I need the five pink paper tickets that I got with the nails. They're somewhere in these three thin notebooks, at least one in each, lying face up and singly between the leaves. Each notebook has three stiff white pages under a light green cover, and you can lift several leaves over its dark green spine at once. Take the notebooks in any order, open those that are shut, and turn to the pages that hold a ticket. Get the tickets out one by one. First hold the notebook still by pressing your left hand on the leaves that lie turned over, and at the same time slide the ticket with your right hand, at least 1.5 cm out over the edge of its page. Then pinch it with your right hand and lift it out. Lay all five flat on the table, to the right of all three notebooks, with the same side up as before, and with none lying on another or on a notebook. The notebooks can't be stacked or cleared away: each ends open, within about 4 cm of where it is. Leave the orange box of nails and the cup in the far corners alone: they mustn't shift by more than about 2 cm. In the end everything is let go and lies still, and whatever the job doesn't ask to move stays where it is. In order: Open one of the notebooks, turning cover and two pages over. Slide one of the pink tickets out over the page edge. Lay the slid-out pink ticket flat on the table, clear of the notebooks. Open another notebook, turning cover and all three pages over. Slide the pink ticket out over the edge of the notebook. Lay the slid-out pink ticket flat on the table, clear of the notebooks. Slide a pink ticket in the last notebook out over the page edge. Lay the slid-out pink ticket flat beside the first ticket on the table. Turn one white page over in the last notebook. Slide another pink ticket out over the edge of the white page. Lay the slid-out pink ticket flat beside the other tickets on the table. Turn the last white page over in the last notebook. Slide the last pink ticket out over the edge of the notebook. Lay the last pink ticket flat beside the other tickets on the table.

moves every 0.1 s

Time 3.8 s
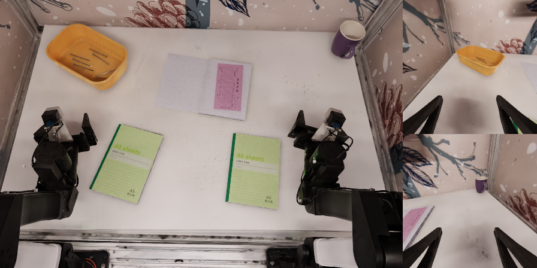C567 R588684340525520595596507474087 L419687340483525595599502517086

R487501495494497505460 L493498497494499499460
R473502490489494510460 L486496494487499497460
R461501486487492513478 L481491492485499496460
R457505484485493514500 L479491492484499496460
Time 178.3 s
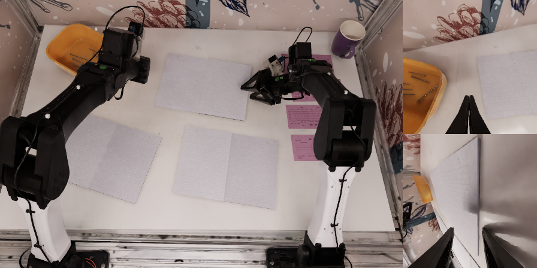C567 R545707372428567518565574482046 L466686383520572566596500472000

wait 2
R497499500
R495500500
R493500501
R492500501
R493498502
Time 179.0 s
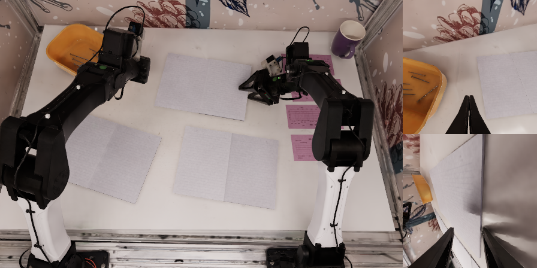C567 R543707372428567517565574482046 L466686383520572566596500472000

R494496502
R493493502
R491490502
R488484502
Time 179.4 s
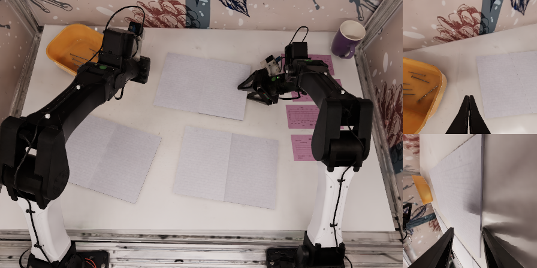C567 R542707372428567517565574481046 L466686383520572566596500472000

R485477503
R481465505
R479453506
R477444508505501500500
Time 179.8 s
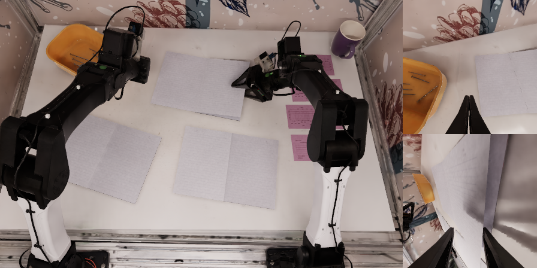C567 R536703372428568515565573481046 L466686383520572566596500472000

R476441507507502499500
R479443505508503499500
R476441508510503499500
R473441511511503499500
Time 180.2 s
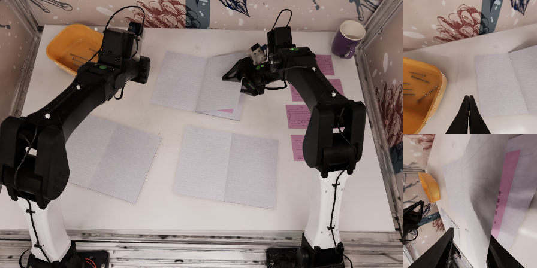C567 R528693372430569517566573482046 L466686383520572566596500472000

R473445512511503499500
R469450512512504499500
R466453512512504499500
R468455514513504500500
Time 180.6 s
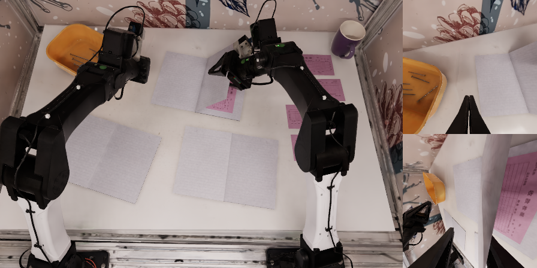C567 R517687373432570521568571484046 L466686383520572566596500472000

R465456517514504500500
R463461518514505500500
R465466518513505500500
R462476518513505500500
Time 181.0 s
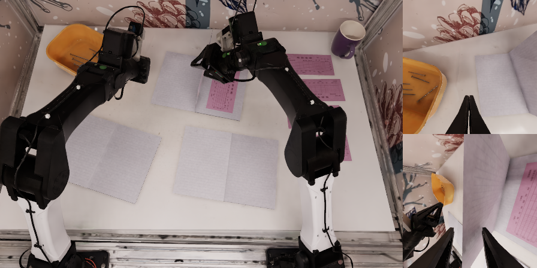C567 R504680375433569528569572490046 L466686383520572566596500472000

R461487519512505500500
R464497519510505500500
R489495516510506493500
R515485512511507486500
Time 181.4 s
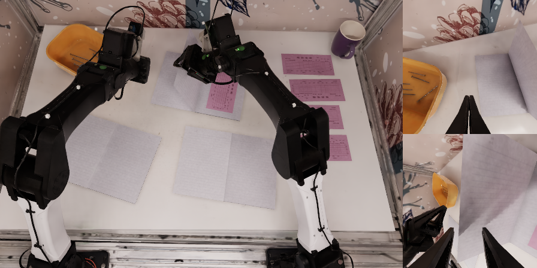C567 R494683376436570532572569493046 L466686383520572566596500472000

R534474511513508481500
R543467508515508478500
R547461505516507477500
R549459503517506476500
